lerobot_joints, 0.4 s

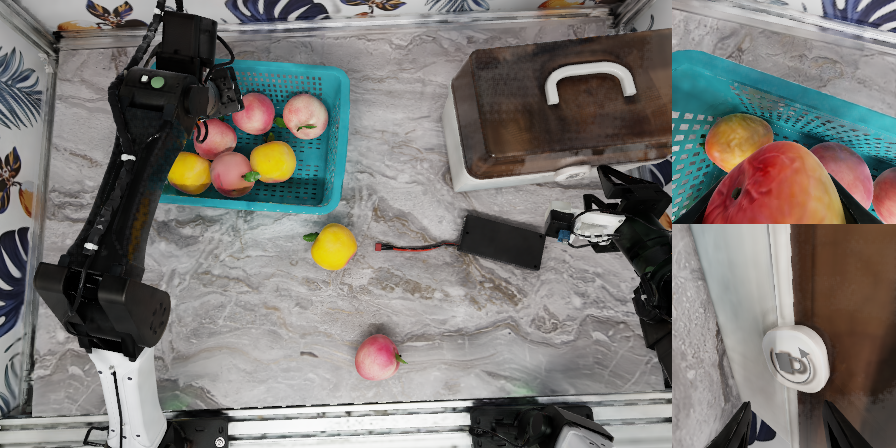R joints -23 77 42 -2 -22 -102, 374 -394 148, 82 6 -58, 58 -4 82, 51. L joints -13 140 134 -57 -13 -23, 570 212 111, 45 12 -88, 23 -97 -1, 67. Camera 218 -2 787, 18 1 -98, -4 -100 -2
{"right_j1.pos": -22.8, "right_j2.pos": 77.4, "right_j3.pos": 42.1, "right_j4.pos": -2.0, "right_j5.pos": -22.4, "right_j6.pos": -101.6, "right_grip.pos": 54, "left_j1.pos": -13.3, "left_j2.pos": 140.5, "left_j3.pos": 133.7, "left_j4.pos": -57.3, "left_j5.pos": -12.6, "left_j6.pos": -23.2, "left_grip.pos": 72}

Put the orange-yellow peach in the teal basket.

{"right_j1.pos": -24.9, "right_j2.pos": 66.1, "right_j3.pos": 27.0, "right_j4.pos": 15.5, "right_j5.pos": -25.3, "right_j6.pos": -99.9, "right_grip.pos": 58, "left_j1.pos": -12.5, "left_j2.pos": 145.2, "left_j3.pos": 132.8, "left_j4.pos": -50.5, "left_j5.pos": -12.7, "left_j6.pos": -22.5, "left_grip.pos": 34}
